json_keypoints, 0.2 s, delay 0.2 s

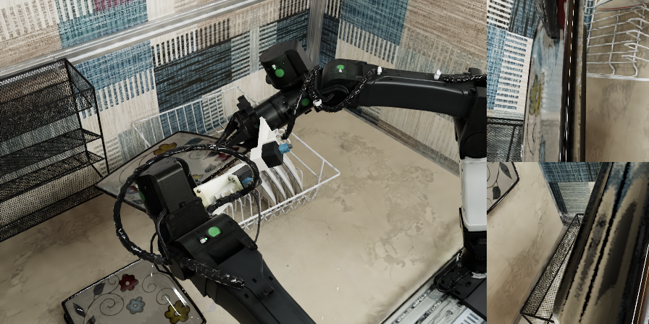R 366 95 327, 30 84 -45, 29 37 88, 8. L 304 207 339, 72 -57 -41, -56 -12 -82, 7. Camera -191 520 910, 57 -49 -66, -65 -76 1
{"right": {"points": [329.9, -5.6, 380.7, 362.3, 90.1, 314.5, 370.3, 100.2, 338.8]}, "left": {"points": [217.9, 274.7, 388.2, 296.1, 205.2, 327.9, 311.4, 208.4, 350.3]}}

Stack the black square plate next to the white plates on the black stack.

{"right": {"points": [329.9, -5.6, 380.2, 363.3, 91.3, 317.0, 369.2, 98.7, 334.6]}, "left": {"points": [217.1, 275.3, 389.0, 290.0, 204.5, 320.8, 316.7, 210.1, 360.4]}}
